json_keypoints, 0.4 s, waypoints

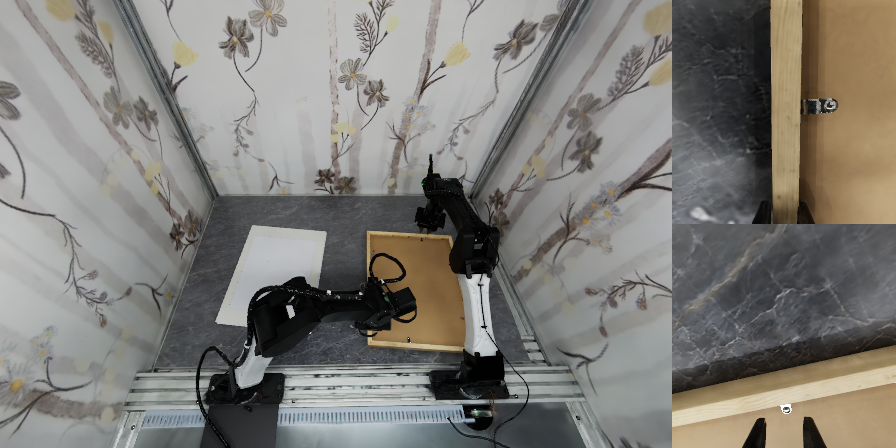R 513 -289 56, 7 -3 -100, -35 -94 0, 17. L 178 -47 29, 25 -2 -97, -8 -100 0, 13. Camera -137 74 880, 64 -2 -77, -2 -100 1
{"right": {"points": [503.8, -285.7, 175.2, 519.0, -272.1, 55.5, 506.1, -306.7, 55.6]}, "left": {"points": [147.5, -44.9, 144.7, 176.5, -63.8, 28.6, 179.3, -30.9, 28.7]}}

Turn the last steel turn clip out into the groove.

{"right": {"points": [495.4, -283.6, 175.2, 514.8, -278.3, 55.5, 481.0, -289.7, 54.9]}, "left": {"points": [147.3, -44.9, 145.3, 176.5, -57.1, 29.1, 178.2, -37.2, 29.2]}}
